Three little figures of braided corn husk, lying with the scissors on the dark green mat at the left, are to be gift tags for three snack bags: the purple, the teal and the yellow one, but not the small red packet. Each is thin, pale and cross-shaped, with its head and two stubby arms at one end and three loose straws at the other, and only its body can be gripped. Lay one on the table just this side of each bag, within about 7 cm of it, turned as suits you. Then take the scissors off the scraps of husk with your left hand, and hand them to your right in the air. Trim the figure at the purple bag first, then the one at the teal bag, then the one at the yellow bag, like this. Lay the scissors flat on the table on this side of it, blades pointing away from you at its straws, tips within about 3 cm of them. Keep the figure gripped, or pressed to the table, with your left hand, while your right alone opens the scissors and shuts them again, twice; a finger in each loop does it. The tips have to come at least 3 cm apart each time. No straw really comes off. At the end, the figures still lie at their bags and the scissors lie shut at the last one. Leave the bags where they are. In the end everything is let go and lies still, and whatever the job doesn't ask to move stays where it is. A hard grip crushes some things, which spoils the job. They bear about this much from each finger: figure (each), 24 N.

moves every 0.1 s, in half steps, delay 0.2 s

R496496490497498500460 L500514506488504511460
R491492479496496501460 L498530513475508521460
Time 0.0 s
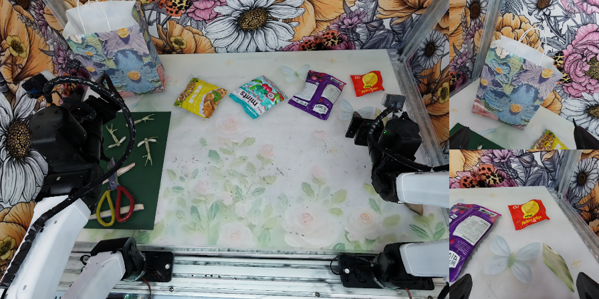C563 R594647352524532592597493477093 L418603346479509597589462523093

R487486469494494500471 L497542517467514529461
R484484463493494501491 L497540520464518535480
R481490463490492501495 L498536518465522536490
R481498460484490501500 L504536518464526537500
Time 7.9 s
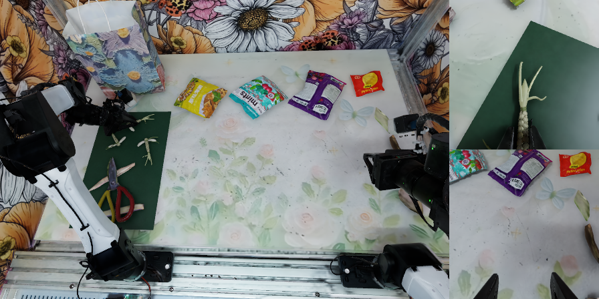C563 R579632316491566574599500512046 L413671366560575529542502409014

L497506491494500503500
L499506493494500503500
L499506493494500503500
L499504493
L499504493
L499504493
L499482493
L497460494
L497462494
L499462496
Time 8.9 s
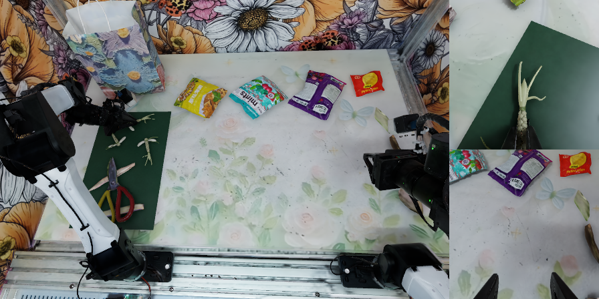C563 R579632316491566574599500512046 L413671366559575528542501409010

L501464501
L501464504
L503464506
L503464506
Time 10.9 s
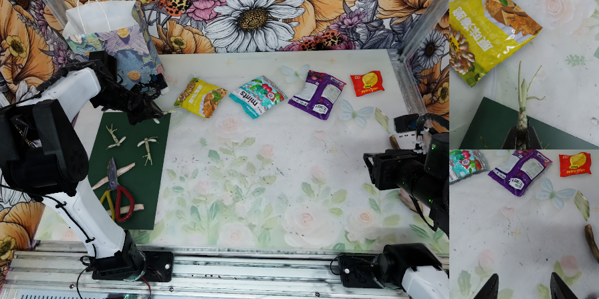C563 R579632316491566574599500512046 L441653360553582519537498407010

L565500507506496503500
L566500509506494503500
L575502506504494504500
L563498509506496503500
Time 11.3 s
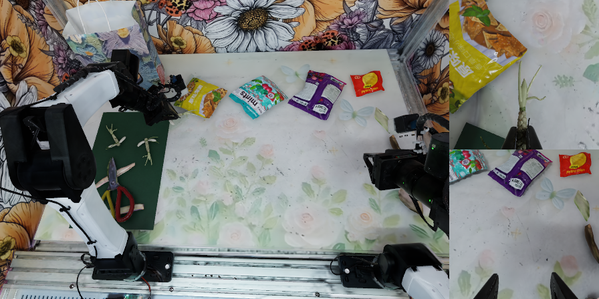C563 R579632316491566574599500512046 L452653359552584517535497407010

L563500509506496503500
L566500509506494503500
L578500506506494503500
L565498507506496500500
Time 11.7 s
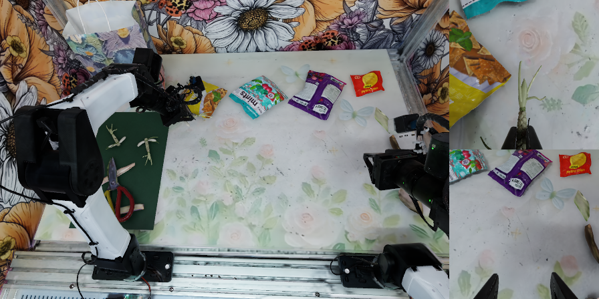C563 R579632316491566574599500512046 L464653357549586515535497406010

L568498510507496499500
L569498514509496497500
L582498516509498497500
L570498519510498496500
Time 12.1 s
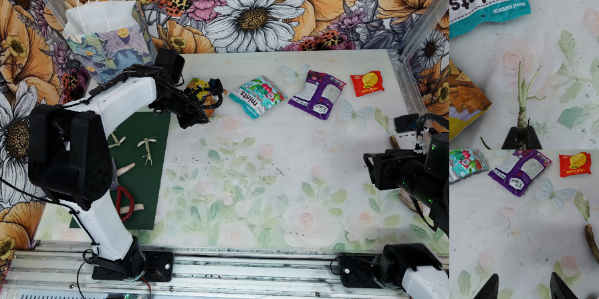C563 R579632316491566574599500512046 L476654355547587514534497406010

L574500523510498493500
L577510523507496493500
L589512523507496493500
L576514522507498493500
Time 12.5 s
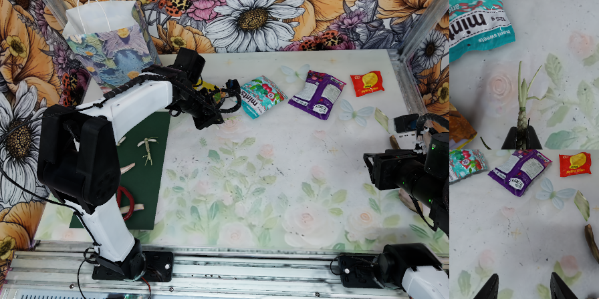C563 R579632316491566574599500512046 L487652353548587514532498405010

L577514520507498490500
L579512522507496490500
L591512523507494490500
L577512523507496490500
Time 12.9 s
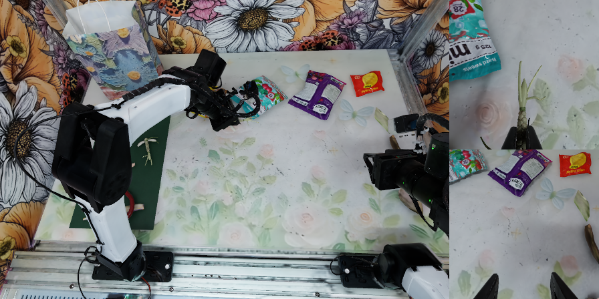C563 R579632316491566574599500512046 L498653352549586514531498405010

L582512519507496490500
L584512522507496490500
L597512523509496489500
L580512520507496490500
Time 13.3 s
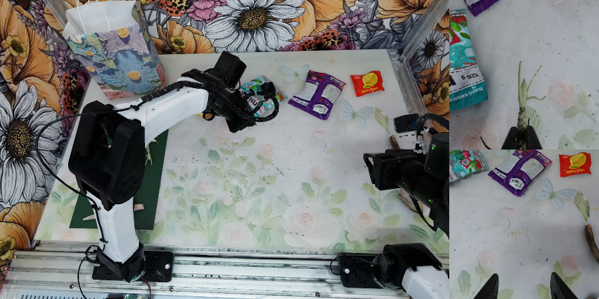C563 R579632316491566574599500512046 L510653351551585514530498405010

L582512516507496490500
L584512519507496490500
L597512523509494489500
L580514520507496490500
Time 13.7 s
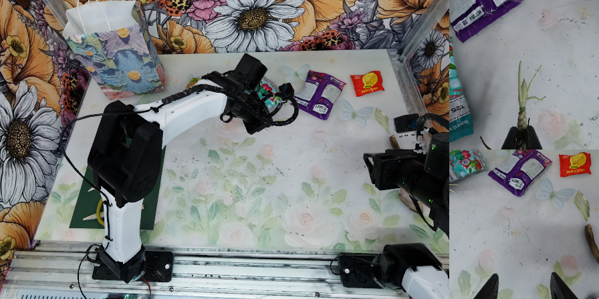C563 R579632316491566574599500512046 L521654351553584515529498404010

L582516513506496489500
L586514515506496489500
L593512519507496487500
L600514518507496487500
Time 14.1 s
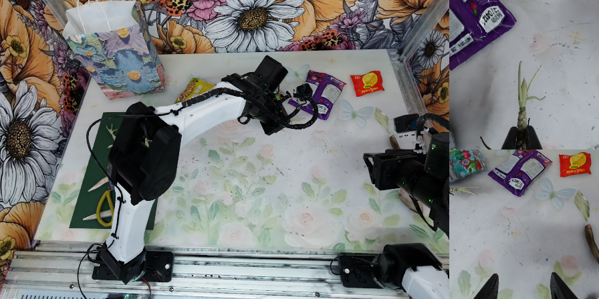C563 R579632316491566574599500512046 L533654350555582516529499404010

L603516509506498489500
L578518512506496492500
L569522512504496493500
L565526510503496494500
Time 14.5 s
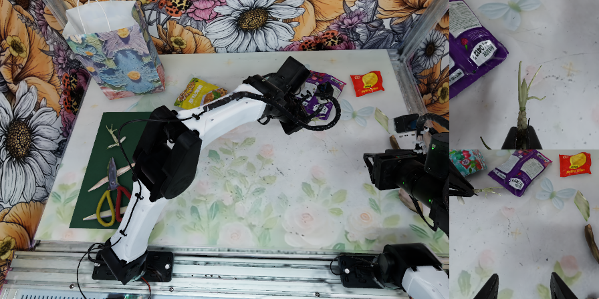C563 R579632316491566574599500512046 L545654350558580517529500404010

L570532513503496492500
L563542511502496493500
L552554503500496494500
L544556505503498494500
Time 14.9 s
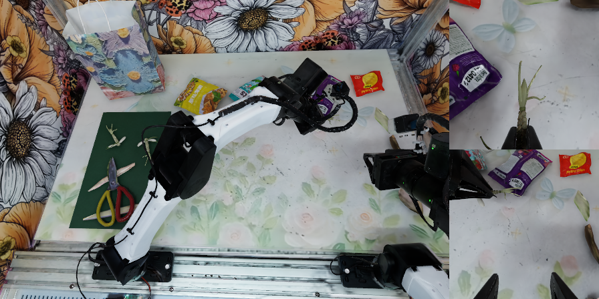C563 R579632316491566574599500512046 L556654351560578518529501404010

L534554509504496493500
L532548516506496492500
L529546519507498490500
L525552515506498492500
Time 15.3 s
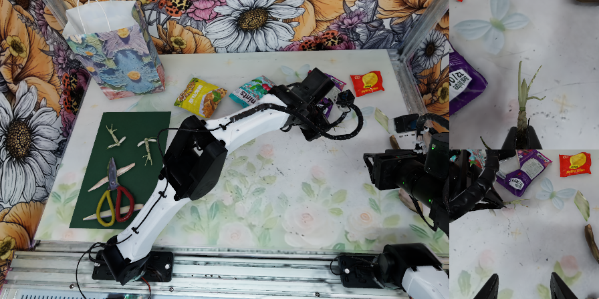C563 R579632316491566574599500512046 L560660349560578517529499404010

L522548512504498493500
L518548510504498493500
L517550509503498494500
L515552507503498494500
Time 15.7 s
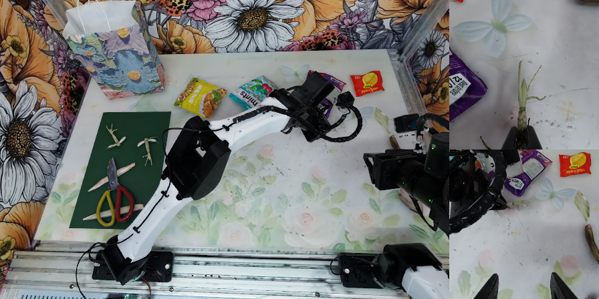C563 R579632316491566574599500512046 L561663350561577518529500404010

L515552507503498494500
L515554507
L515554507
L515548507
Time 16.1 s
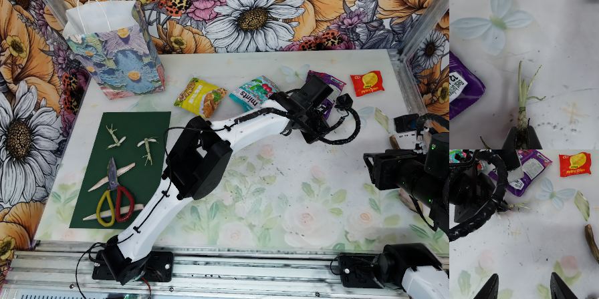C563 R579632316491566574599500512046 L562665350561577519529500404010

L514542506
L514536506
L514534506
L513536505
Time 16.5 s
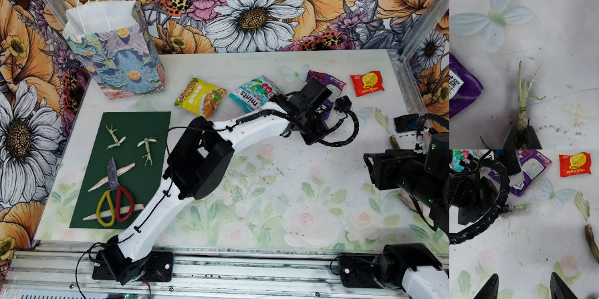C563 R579632316491566574599500512046 L562667350561577519529500404010

L513536505
L510532504
L510518504
L508502506
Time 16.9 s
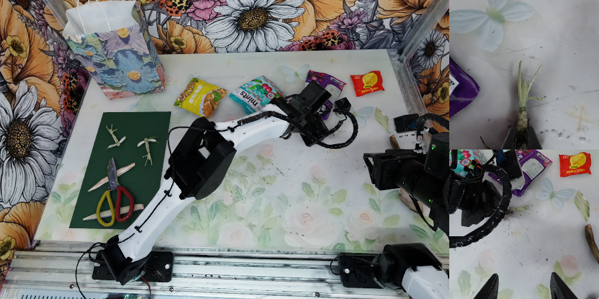C563 R579632316491566574599500512046 L562670350562576519530500405010

L506502503
hold
hold
hold
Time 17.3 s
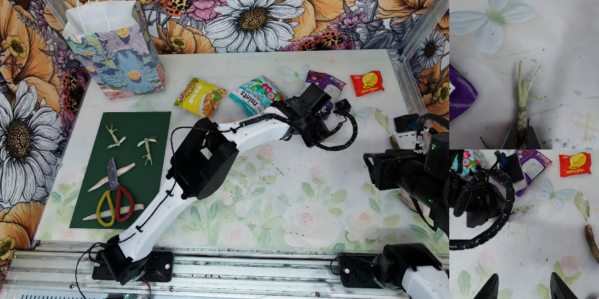C563 R579632316491566574599500512046 L564671351563575520530501405010

hold
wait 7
L499502499499500501524
L497502500499500501524
L497480500499500501514
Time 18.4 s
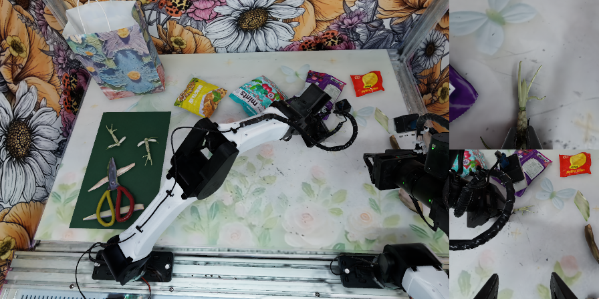C563 R579632316491566574599500512046 L564671351563575520530501405015

L494458503
L496458501
L498460504
L501464507
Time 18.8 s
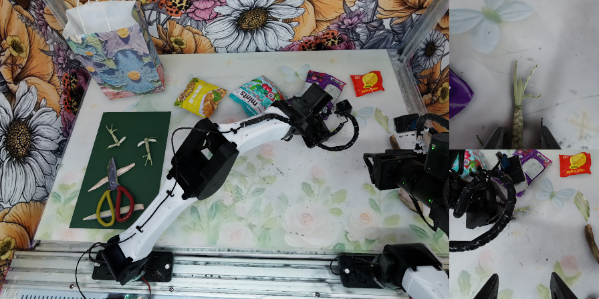C563 R579632316491566574599500512046 L564671350562576519530500404034

L504464507504500496500
L507464507506500494500
L507466507506500494500
L504472507506500494500
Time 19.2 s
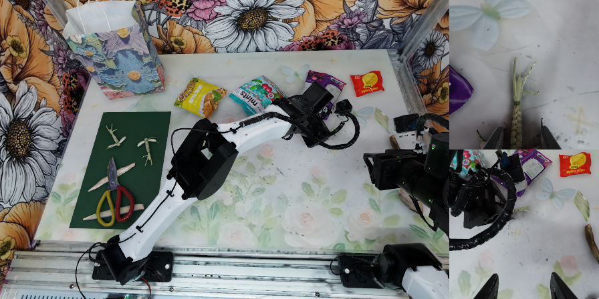C563 R579632316491566574599500512046 L563670349561577518530499405034

L506472506506502494500
L504434504504492499500
L503398506501484501500
L477376505498474507500
L452376499496468510500
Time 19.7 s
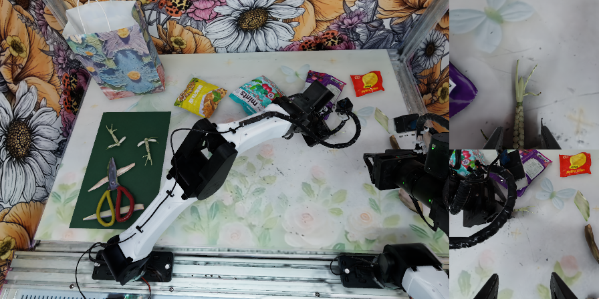C563 R579632316491566574599500512046 L563668350560577520531500405034

L418426490491466517500
L403474491488466520500
L404518492485472519500
L402540496485472519500
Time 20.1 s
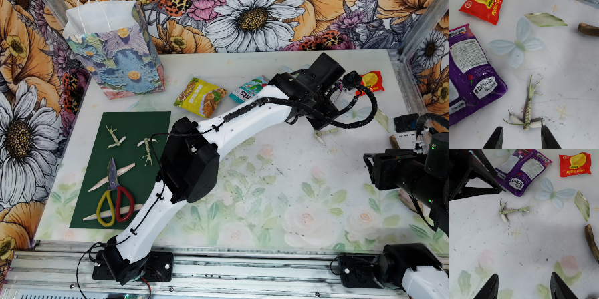C563 R579632316491566574599500512046 L559646351557577529543502410034

L399538505487470518500
L408524505488472514500
L411506508493470510500
L408500505493470510500
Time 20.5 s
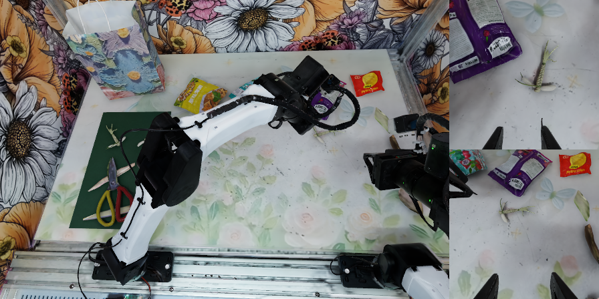C563 R579632316491566574599500512046 L544649349546584530554501416034

L414506502493472510500
L411510502491472508500
L404516501490470510500
L411520499490472510500
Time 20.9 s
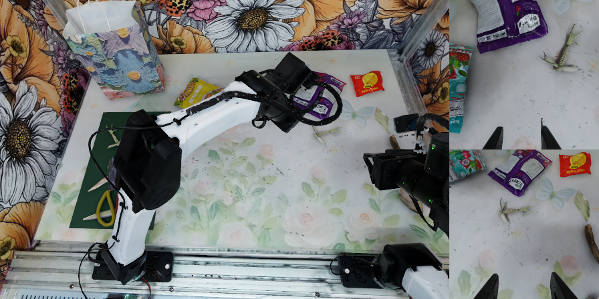C563 R579632316491566574599500512046 L532646350539586534564501423034

L409516501490472510500
L405516496490470510500
L411518494490472510500
L405516494488472511500
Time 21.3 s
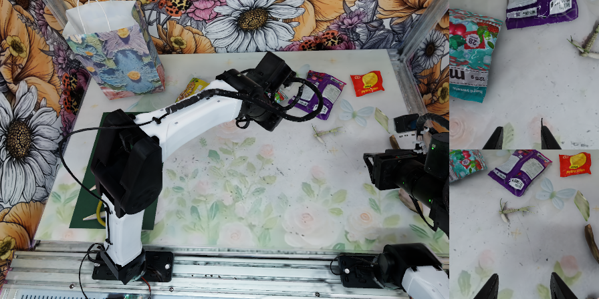C563 R579632316491566574599500512046 L520646350532588535574500432034

L404516495488470511500
L407520492487472510500
L403522491487472510500
L401522489487470510500
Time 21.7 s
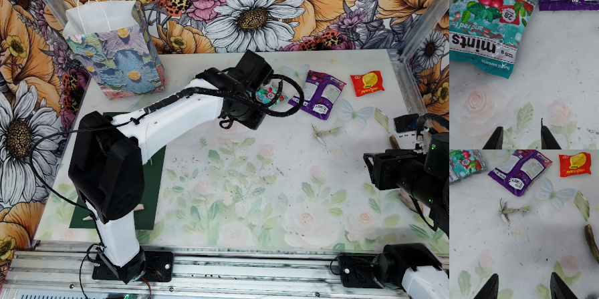C563 R579632316491566574599500512046 L507646351525590536582500443034

L408520488488472508500
L406520488488472508500
L403520488488472508500
L410520487488474508500
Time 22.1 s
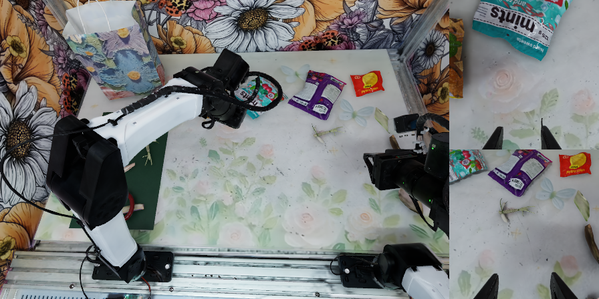C563 R579632316491566574599500512046 L494646351519591536589500454034

L407522487487472507500
L404522484487470507500
L411524482487472507500
L408522482487472507500
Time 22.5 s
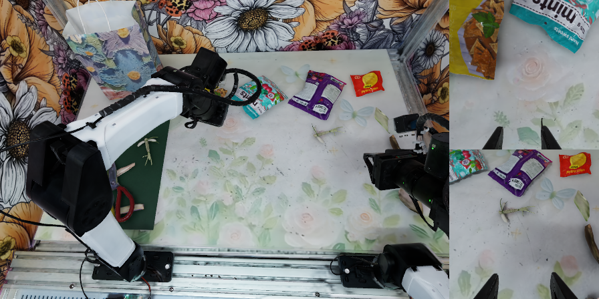C563 R579632316491566574599500512046 L483645351514592537594500465034

L406524482487472507500
L413524481487474507500
L407524481489472505500
L409524479489472505500
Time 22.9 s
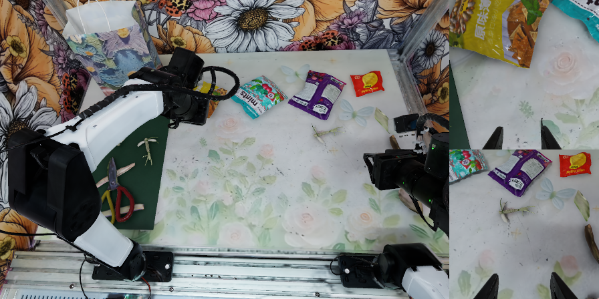C563 R579632316491566574599500512046 L468645351508593536598499480034

L414526480487474504500
L413524481489472503500
L410526478489472503500
L417526477489474503500
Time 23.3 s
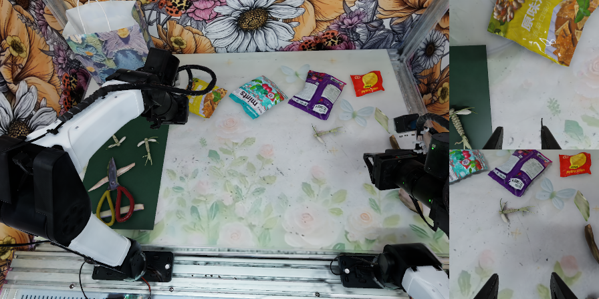C563 R579632316491566574599500512046 L455646351503594535600499494034

L416524478490474504500
L416524478491472503500
L421524478490474501500
L416524481491472503500
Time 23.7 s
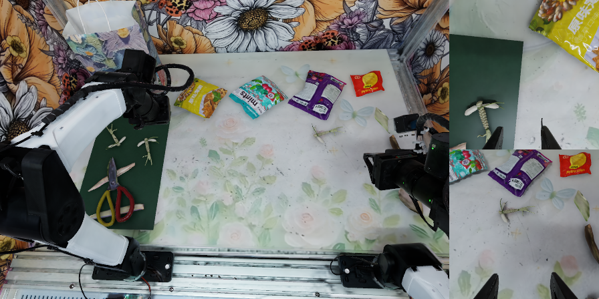C563 R579632316491566574599500512046 L442646351498594534600500507034

L414522482493472501500
L423524483493476501500
L420524483493474501500
L418524484493474501500
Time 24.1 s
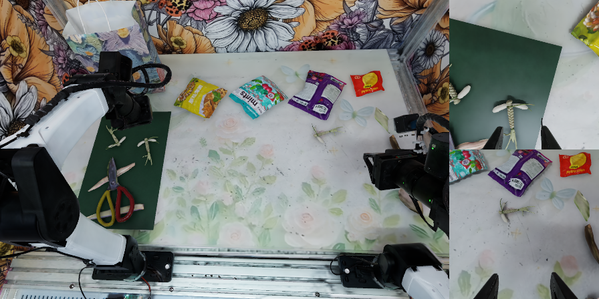C563 R579632316491566574599500512046 L429647350493594533598500522034

L427524484493476501500
L424528487493474501500
L422530488493474501500
L422542491493474501500
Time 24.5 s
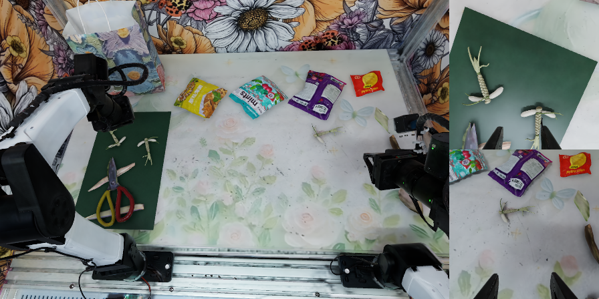C563 R579632316491566574599500512046 L416647349489594532594499535034

L428552494493474501500
L449564496494478500500
L465568495494480500500
L479564490492486500500
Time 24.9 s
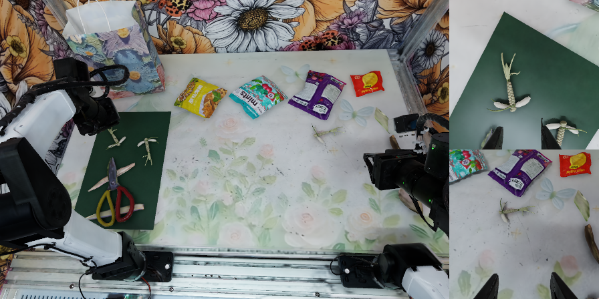C563 R579632316491566574599500512046 L405649349484594531589500546034

L486564488490486498500
L488564487492486500500
L489564486490486498500
L491560481489488500500
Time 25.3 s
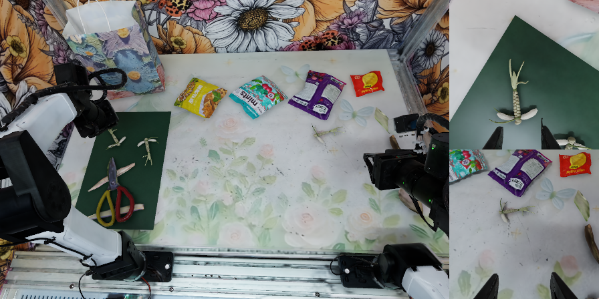C563 R579632316491566574599500512046 L402653350482593532586499551034

L492556483490490498500
L493554481489490500500
L493556481489490500500
L493558481489490500500
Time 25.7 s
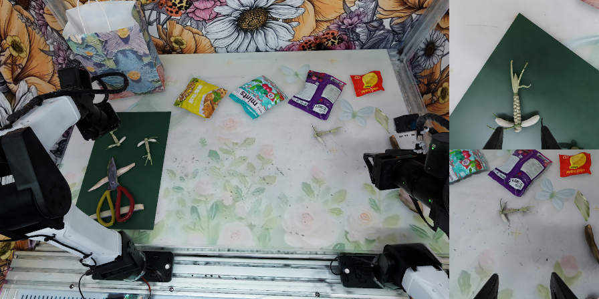C563 R579632316491566574599500512046 L402656350481593532584499554034

L498558480489492500500
L498552480487494498500
L498546480487494498500
L499542482487496498500
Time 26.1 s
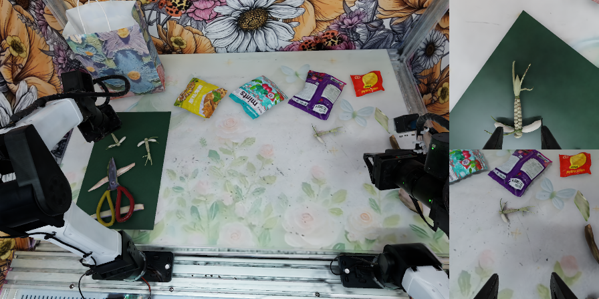C563 R579632316491566574599500512046 L401659350480593532583499556034

L499540482487496498500
L499540482487496498500
L499540482489496500500
L499534482490496498500
L499522484493498498500
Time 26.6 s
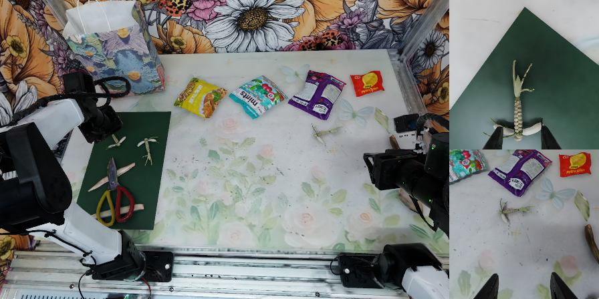C563 R579632316491566574599500512046 L401661350480593530582499557034

L499508493
L497502497
hold
hold
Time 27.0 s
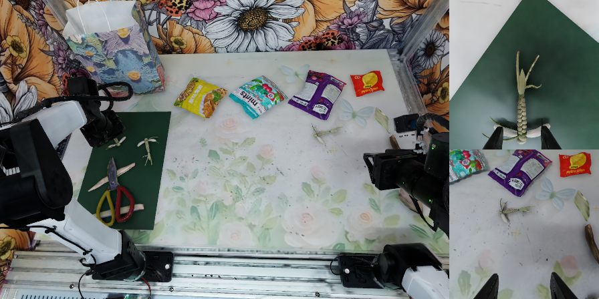C563 R579632316491566574599500512046 L401664348480594527582501558034

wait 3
L501512501500498500500
L500524503
L501534504
L500534506
L500520508
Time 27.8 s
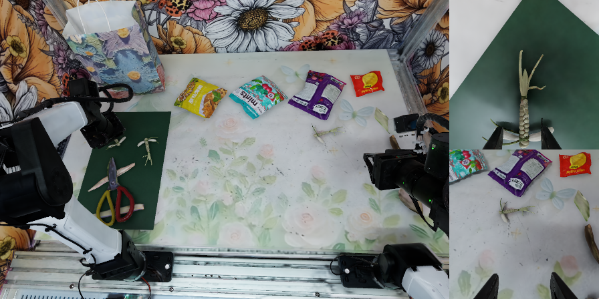C563 R579632316491566574599500512046 L401667348480595526581501558034

L500512511
L500510511
L500516508
L500516506
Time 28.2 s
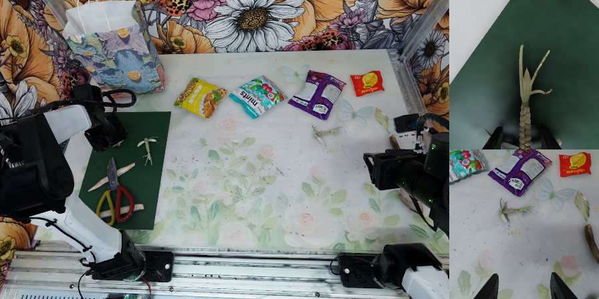C563 R579632316491566574599500512046 L401671348480595525581501559034

L501516504501498501495
L503516503500498500495
L504514502499500499494
L507514499499500499494
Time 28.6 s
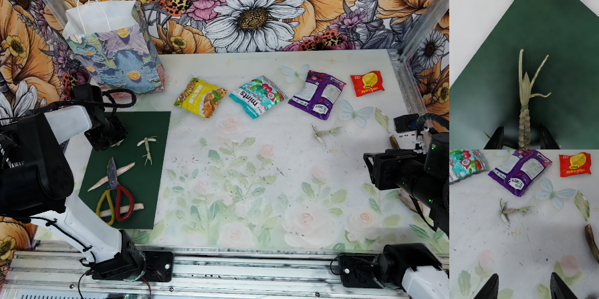C563 R579632316491566574599500512046 L400671349479594527581501559031

L507512499499500499494
L507512496497500497494
L507510496497502497494
L507510496497502497494
